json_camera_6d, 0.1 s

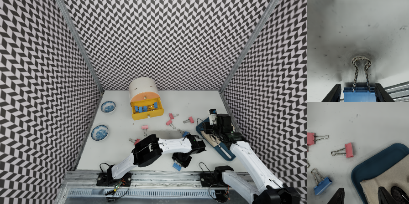R 350 146 813, -6 -10 99, 100 -8 5, 46. L 160 386 791, -14 74 66, 81 47 -35, 44. Camera 880, -1 -63 -78
{"right": {"position": [0.350, 0.146, 0.813], "rotation": [-0.074, -0.992, -0.106, 0.995, -0.080, 0.053], "gripper": 0.046}, "left": {"position": [0.160, 0.386, 0.791], "rotation": [0.568, -0.490, 0.661, 0.812, 0.467, -0.351], "gripper": 0.044}}

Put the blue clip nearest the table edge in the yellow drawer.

{"right": {"position": [0.350, 0.146, 0.813], "rotation": [-0.073, -0.991, -0.107, 0.995, -0.079, 0.053], "gripper": 0.046}, "left": {"position": [0.167, 0.388, 0.799], "rotation": [0.581, -0.512, 0.633, 0.807, 0.462, -0.368], "gripper": 0.044}}
